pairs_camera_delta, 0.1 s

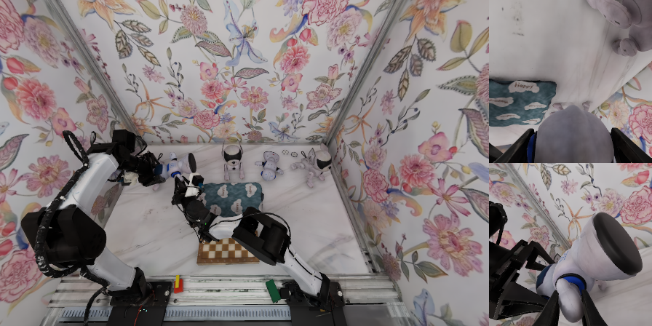R -257 67 717, -48 -78 41, 65 -1 76, 24. L -355 41 753, 28 29 92, -43 -81 39, 77. Camera 796, 0 -64 -77

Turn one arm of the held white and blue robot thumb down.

R: position x=+10 y=+3 z=+5 rotation rx=-16.1 ry=-24.7 rz=+14.1 grip=-10 | L: position x=+6 y=-2 z=-3 rotation rx=+0.4 ry=+1.4 rz=-0.2 grip=-41
